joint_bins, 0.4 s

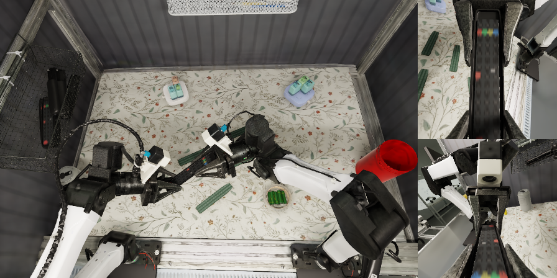R joints 38 98 54 39 -73 16, 209 71 242, -38 93 -1, 86 35 -37, 35. L joints -9 53 46 -51 57 29, 173 135 219, 15 -87 -48, -86 -35 36, 35. Camera -1 -3 868, 42 7 -90, 2 -100 -6

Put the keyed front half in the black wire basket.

128 127 129 124 128 124 157 127 127 128 130 127 127 0
